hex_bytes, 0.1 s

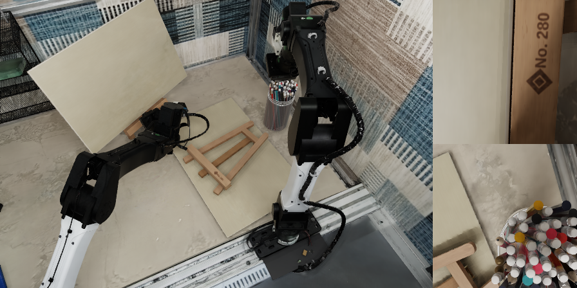R 180 627 693, -6 92 38, 99 1 13, 12. L -232 792 686, -53 35 78, 31 93 -21, 9. Camera 863, 0 81 59, 100 0 0

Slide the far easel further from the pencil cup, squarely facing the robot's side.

7EA7F97FE8067FF7EBE018058038027F47FB800E94
